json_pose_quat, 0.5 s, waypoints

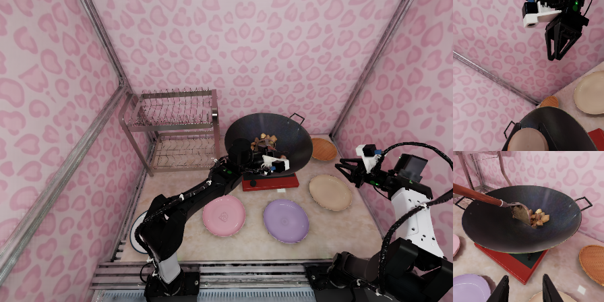R 319 -347 290, 75 59 -28, 62 -79 -2, 30. L 332 -129 340, 21 -98 -3, -61 -11 -79, 18. Camera -96 80 871, 66 0 -75, -3 -100 -3
{"right": {"position": [0.319, -0.347, 0.290], "rotation": [0.202, -0.758, -0.256, -0.565], "gripper": 0.030}, "left": {"position": [0.332, -0.129, 0.340], "rotation": [0.156, 0.304, -0.651, 0.678], "gripper": 0.018}}

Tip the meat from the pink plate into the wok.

{"right": {"position": [0.319, -0.346, 0.291], "rotation": [0.204, -0.761, -0.254, -0.561], "gripper": 0.031}, "left": {"position": [0.327, -0.125, 0.367], "rotation": [0.148, 0.294, -0.643, 0.691], "gripper": 0.000}}
